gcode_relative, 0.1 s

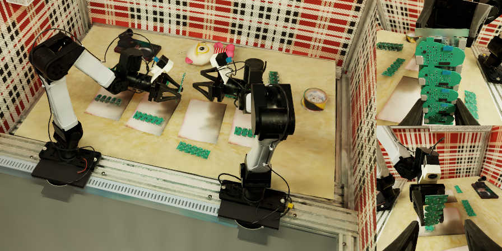R 262 -74 214, 15 99 -7, 99 -15 0, 58. L 251 2 151, 9 -97 -22, -98 -12 15, 36. Camera -705 -290 1068, 66 18 -73, 26 -97 0

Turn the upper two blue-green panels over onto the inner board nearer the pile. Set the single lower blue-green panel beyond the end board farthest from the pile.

T1 G91 G1 X2.4 Y-11.2 Z-4.0 A-3.2 B0.1 C-2.8 S57.9
T2 G91 G1 X-0.4 Y-5.1 Z-5.0 A3.9 B0.6 C0.3 S29.0
